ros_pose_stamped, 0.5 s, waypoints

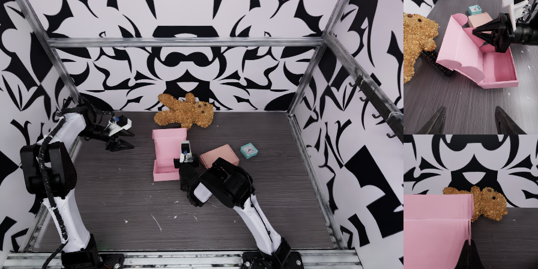R 435 1 109, 100 6 3, 6 -100 0, 1. L 421 220 171, 13 -80 -59, -99 -14 -3, 60. Camera -120 -52 878, 63 -2 -78, -1 -100 1
right_pose: {position: {x: 0.4352, y: 0.0010, z: 0.1089}, orientation: {x: -0.695, y: -0.020, z: -0.719, w: 0.023}}
right_gripper: {position: 0.0013}
left_pose: {position: {x: 0.4208, y: 0.2203, z: 0.1713}, orientation: {x: 0.667, y: -0.591, z: 0.352, w: 0.288}}
left_gripper: {position: 0.0600}

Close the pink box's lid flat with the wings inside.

right_pose: {position: {x: 0.4555, y: 0.0049, z: 0.1102}, orientation: {x: -0.666, y: -0.021, z: -0.746, w: 0.023}}
right_gripper: {position: 0.0000}
left_pose: {position: {x: 0.4691, y: 0.1730, z: 0.1860}, orientation: {x: 0.685, y: -0.583, z: 0.309, w: 0.309}}
left_gripper: {position: 0.0595}
